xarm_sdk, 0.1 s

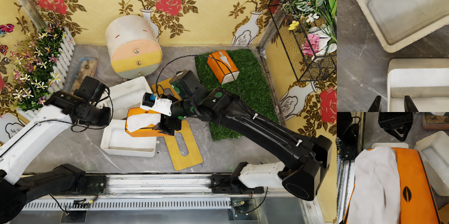R 181 10 242, 5 72 -69, 100 -7 -1, 78. L 223 212 147, 26 -7 -96, -8 -100 5, 26. Camera -103 -20 846, 46 -2 -89, -1 -100 2
right.set_servo_cartesian([181.4, 9.6, 241.6, -179.4, -46.2, 85.3])
right.set_gripper_position(703)
left.set_servo_cartesian([223.2, 211.8, 146.9, 177.0, -15.6, -3.8])
left.set_gripper_position(235)

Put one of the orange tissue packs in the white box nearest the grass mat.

right.set_servo_cartesian([181.3, 9.6, 241.6, -179.5, -46.2, 85.5])
right.set_gripper_position(522)
left.set_servo_cartesian([223.0, 213.3, 146.5, 177.0, -15.5, -3.8])
left.set_gripper_position(234)
